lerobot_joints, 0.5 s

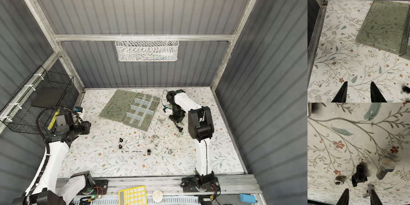R joints 16 124 101 -79 7 -28, 358 -222 59, -17 -17 -97, 71 -71 0, 32. L joints 12 57 45 -34 8 9, 295 341 169, 70 0 -71, -1 -100 0, 35. Camera -124 -50 874, 63 -1 -77, -2 -100 -1
{"right_j1.pos": 15.5, "right_j2.pos": 124.0, "right_j3.pos": 101.5, "right_j4.pos": -79.0, "right_j5.pos": 6.9, "right_j6.pos": -28.1, "right_grip.pos": 34, "left_j1.pos": 11.7, "left_j2.pos": 56.8, "left_j3.pos": 44.7, "left_j4.pos": -33.6, "left_j5.pos": 8.3, "left_j6.pos": 8.7, "left_grip.pos": 38}

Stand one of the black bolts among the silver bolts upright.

{"right_j1.pos": 15.5, "right_j2.pos": 126.1, "right_j3.pos": 96.4, "right_j4.pos": -71.0, "right_j5.pos": 6.8, "right_j6.pos": -26.9, "right_grip.pos": 33, "left_j1.pos": 11.7, "left_j2.pos": 56.8, "left_j3.pos": 44.7, "left_j4.pos": -33.6, "left_j5.pos": 8.3, "left_j6.pos": 8.7, "left_grip.pos": 38}
